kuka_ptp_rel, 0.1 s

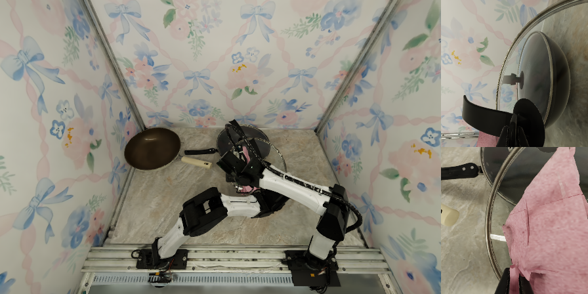R joints 56 103 94 -55 29 48, 309 3 188, 61 4 -79, 3 -100 -2, 8. L joints -69 125 86 19 -71 66, 333 -128 174, 99 4 -13, -13 -10 -99, 6. Camera -118 78 882, 63 -1 -77, 1 -100 1

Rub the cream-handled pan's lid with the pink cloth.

R: PTP_REL {A1 0.26, A2 1.02, A3 1.54, A4 -0.72, A5 0.08, A6 0.34}
R: GRIP(0.0)
L: PTP_REL {A1 0.00, A2 0.00, A3 -0.35, A4 0.46, A5 -0.26, A6 0.11}
L: GRIP(0.0)
